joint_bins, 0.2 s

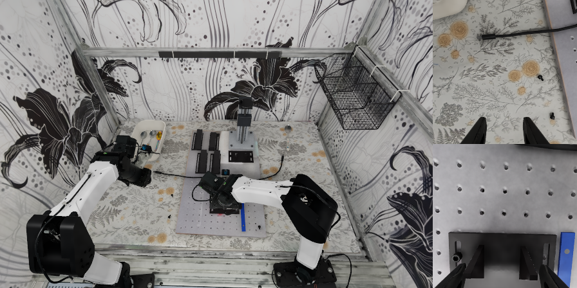R joints 50 103 65 -40 16 54, 262 -61 48, 34 -2 -94, -10 -100 -1, 69. L joints -8 88 70 -54 6 14, 334 249 146, 32 -12 -94, -38 -93 -1, 38. Camera -128 -11 869, 65 -3 -76, -7 -100 -2

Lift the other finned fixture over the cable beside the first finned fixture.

128 129 129 127 128 128 181 128 128 128 128 128 128 107
